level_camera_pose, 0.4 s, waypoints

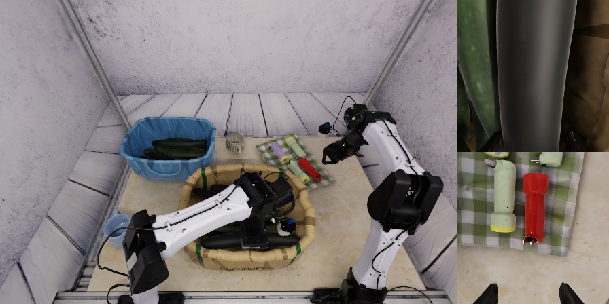R 393 627 517, -12 97 22, 89 1 45, 48. L 67 635 217, 5 100 -8, 4 -8 -100, 49. Camera 803, 0 75 66, 100 1 0
R598657379488597522589501545048 L517659304505600492504492400049

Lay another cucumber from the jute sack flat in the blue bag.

R598657379488597523589500545048 L516658305505600495505495400050
